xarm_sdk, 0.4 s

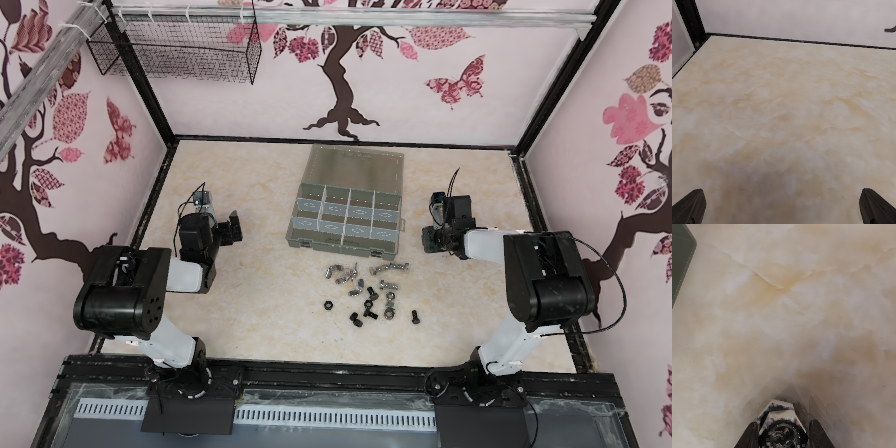R 379 -254 32, 55 8 -83, 16 -99 1, 27. L 387 321 93, 91 10 -39, 12 -99 1, 88. Camera -161 0 897, 55 1 -83, 3 -100 0
right.set_servo_cartesian([378.9, -254.4, 32.0, 179.4, -34.0, 9.3])
right.set_gripper_position(259)
left.set_servo_cartesian([386.9, 320.8, 92.7, 177.9, -66.9, 8.8])
left.set_gripper_position(850)

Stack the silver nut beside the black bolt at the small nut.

right.set_servo_cartesian([380.1, -251.4, 34.2, 179.9, -34.3, 9.3])
right.set_gripper_position(207)
left.set_servo_cartesian([387.0, 320.9, 92.9, 177.9, -66.9, 8.8])
